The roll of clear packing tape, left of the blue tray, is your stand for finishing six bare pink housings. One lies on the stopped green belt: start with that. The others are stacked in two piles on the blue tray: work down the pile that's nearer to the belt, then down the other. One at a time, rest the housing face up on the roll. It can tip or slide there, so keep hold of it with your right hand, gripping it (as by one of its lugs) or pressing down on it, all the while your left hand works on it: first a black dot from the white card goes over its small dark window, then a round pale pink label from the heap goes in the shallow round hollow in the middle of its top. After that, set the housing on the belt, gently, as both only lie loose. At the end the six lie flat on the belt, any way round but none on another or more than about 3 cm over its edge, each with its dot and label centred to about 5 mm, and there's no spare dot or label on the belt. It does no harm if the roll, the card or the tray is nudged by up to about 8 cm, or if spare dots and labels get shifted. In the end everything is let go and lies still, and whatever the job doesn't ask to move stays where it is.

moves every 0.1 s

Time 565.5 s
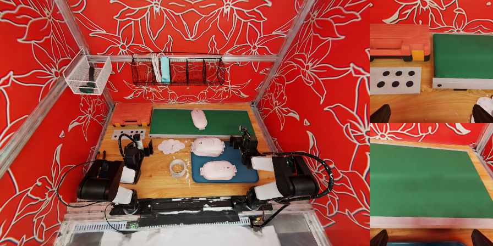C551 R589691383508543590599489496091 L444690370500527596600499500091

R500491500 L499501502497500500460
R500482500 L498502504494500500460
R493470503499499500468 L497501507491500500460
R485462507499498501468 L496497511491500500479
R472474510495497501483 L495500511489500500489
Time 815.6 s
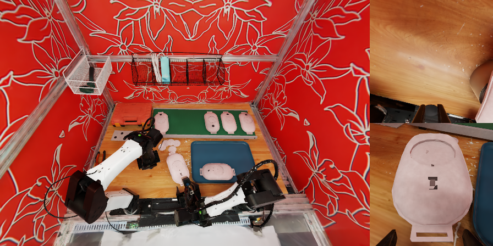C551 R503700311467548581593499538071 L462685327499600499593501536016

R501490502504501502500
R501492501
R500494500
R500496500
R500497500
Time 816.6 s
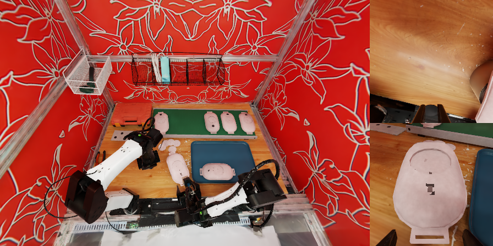C551 R503698311467544583593500537071 L462685327499600499593501536016

R499501500499500500475
R499501500499500500475
R499501500499500500465
R499501500499500500477
R499501500499500500488
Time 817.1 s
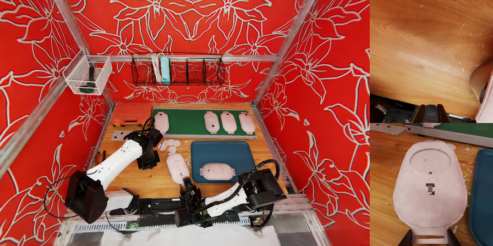C551 R503698311467545583593500537037 L462685327499600499593501536016

R499500500499500500488
R499500500499500500488
L514500496499500500500
L527499493498500499500
L539499490497499499500
L542500489495496499500
L541501488495495499500
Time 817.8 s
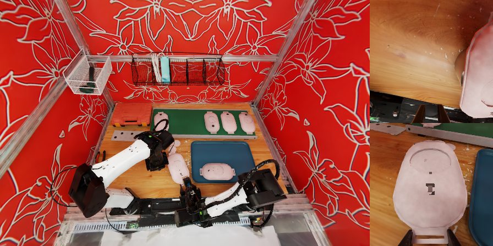C551 R503698311467545583593499537037 L475684323501600498595500531016

L541501489495494499500
L542502490496494500500
L542503491496494500500
L540506494497494500500
L534507497497494500500
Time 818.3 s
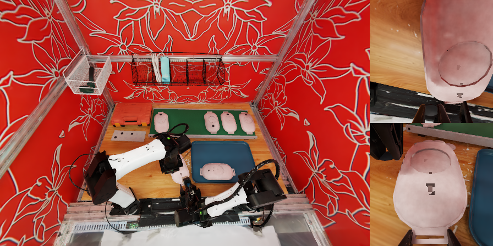C551 R503698311467545583593499537037 L492684320502600494595500532016

L529507499498494500500
L524507500498495501500
L520506500499496501500
L516506500499497501500
L510506499
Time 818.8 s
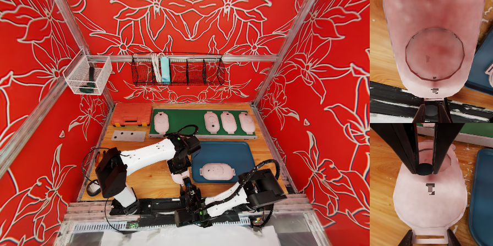C551 R503698311467545583593499537037 L500685320503600493594500535016

L506508499
L503510500
L502512500
L501513499
L499513498498499502500
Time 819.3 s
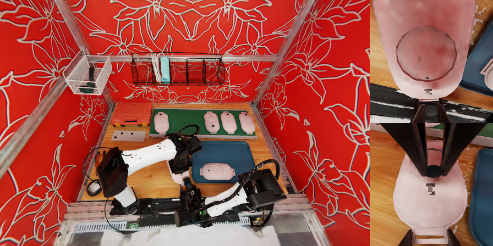C551 R503698311467545583593500537037 L502685320504600494594498535016

L498514497498499503500
L497515497497499504500
L496515496497499504500
L496515496497499504500
L496514496498499503500
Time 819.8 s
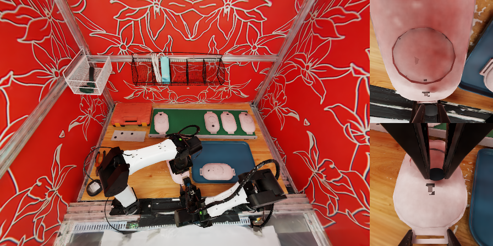C551 R503698311467545583593500537037 L502686321505600494593498535016

L496514496498499503500
L495514496498499504500
L496512497498499503500
L496512497498499503500
L496512496498499504500
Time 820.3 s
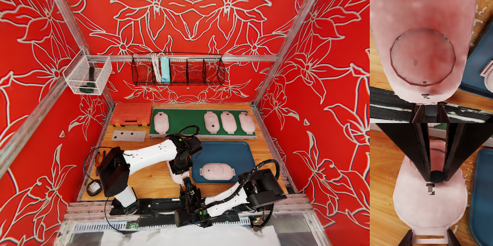C551 R503698311467545583593500537037 L502687320505600494593498536016

L495511496497499504500
L496509497498499503500
L497506498
L498503499
hold
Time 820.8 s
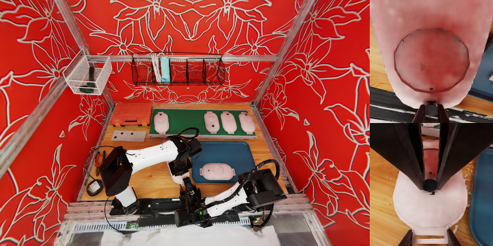C551 R503698311467545583593500537037 L501690320502600492593501536016

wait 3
L499501501
L499501502
L499501502
hold
hold
L500501501500501500514
L500500501500501500511
L500500501500500500506
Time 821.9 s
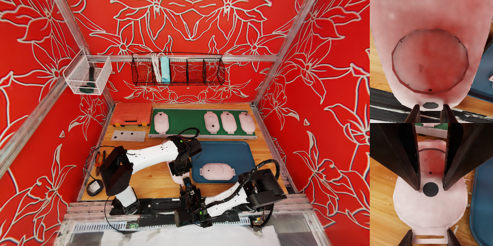C551 R503698311467545583593500537037 L501690320502600492593501536028

hold
hold
hold
L497487500500500500538
L495474501500500500538
L484475510500501500520
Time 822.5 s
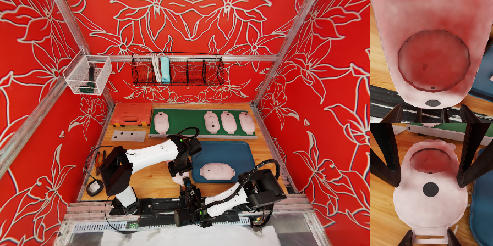C551 R503698311467545583593500537037 L501689320501600492593502537065

L474480519
L466488521501502500500
L472492526502504501500
L479495530503507501500
L485497536503507501500
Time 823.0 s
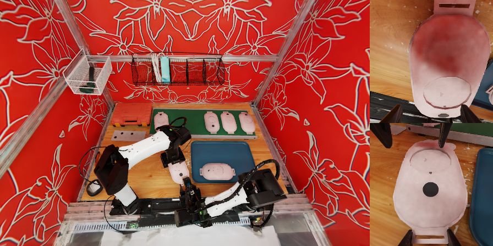C551 R503698311467545583593500537037 L491686331502600492593501538065

L490498543504507501500
L494498546504507501500
L496498547505507501500
L497498548505507501500
L497498548505506502500
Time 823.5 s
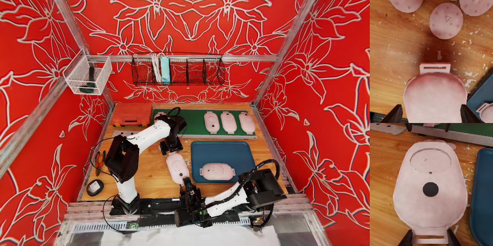C551 R503698311467545583593500537037 L488687349501600494594501534065

L497499547505506502500
L497506542505505502500
L496512534504505502500
L497514529503504502500
L500510524504504501500
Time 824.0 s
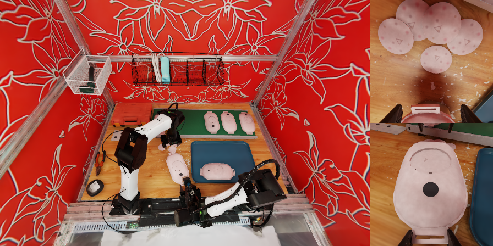C551 R503698311467545583593500537037 L487693361499600494595503530065

L502508519505503500500
L502507514505502500500
L501509511504501500500
L499512508503501501500
L498513506
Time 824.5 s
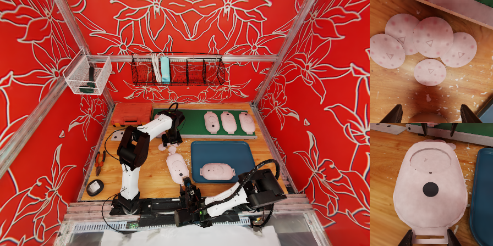C551 R503698311467545583593500537037 L488697365500600497596501528065

L498511506
L499510506
L498510505
L498509505
L498507504
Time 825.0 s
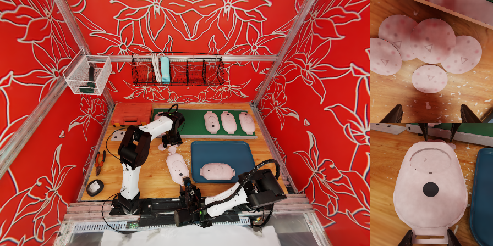C551 R503698311467545583593500537037 L488700365500600497596500528065

L498504504
L498502504
L497502503
L497502503
L498502502
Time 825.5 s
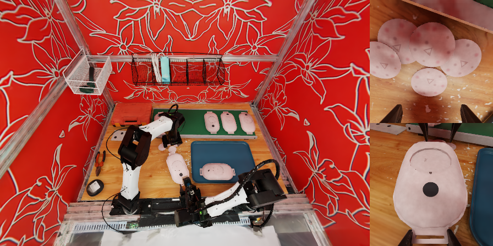C551 R503698311467545583593500537037 L488701366500600498596501528065

L498501501
hold
hold
hold
hold
L500506500
